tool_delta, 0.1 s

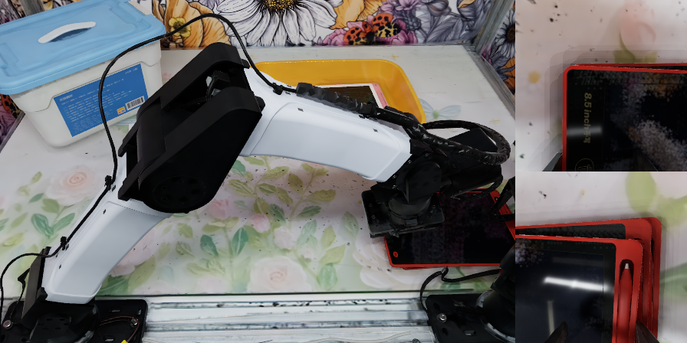R 407 512 356, -30 92 23, 95 31 3, 51. L 224 521 352, 23 92 32, 97 -25 3, 51. Camera 547, -1 75 67, 100 1 0

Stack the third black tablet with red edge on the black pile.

R493479507513502502499 L503534501484503495499
